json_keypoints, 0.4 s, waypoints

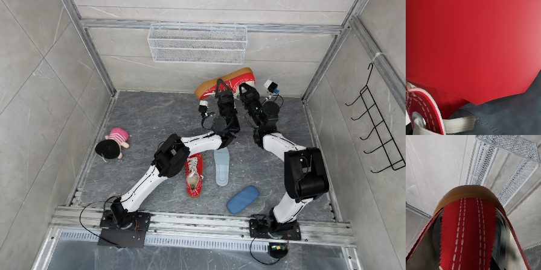R 481 -144 336, 84 48 26, 39 -21 -90, 22. L 486 -63 320, 88 28 37, -43 16 89, 86. Camera -174 -27 938, 56 3 -83, 6 -100 0
{"right": {"points": [379.9, -201.3, 305.4, 472.6, -139.7, 355.0, 489.2, -148.6, 317.1]}, "left": {"points": [380.4, -97.5, 275.7, 463.9, -54.9, 367.4, 508.9, -71.9, 273.5]}}

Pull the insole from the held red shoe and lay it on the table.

{"right": {"points": [380.6, -198.6, 312.8, 472.0, -136.5, 364.4, 489.5, -145.4, 326.2]}, "left": {"points": [378.8, -97.4, 277.2, 471.2, -59.4, 351.2, 499.0, -70.2, 293.5]}}
